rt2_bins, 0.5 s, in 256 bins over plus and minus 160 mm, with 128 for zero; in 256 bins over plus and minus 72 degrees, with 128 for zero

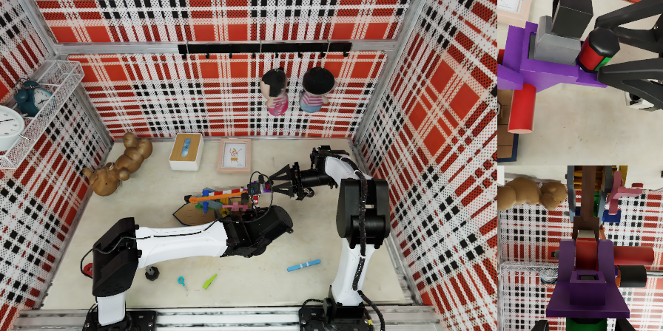R 369 -148 184, 1 97 -24, -100 0 -6, 40. L 278 -120 174, 81 -22 -54, -5 -95 32, 43. Camera -133 -64 879, 64 0 -77, -1 -100 -1

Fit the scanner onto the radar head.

0 128 122 129 128 128 128 146 128 128 128 128 128 128 140
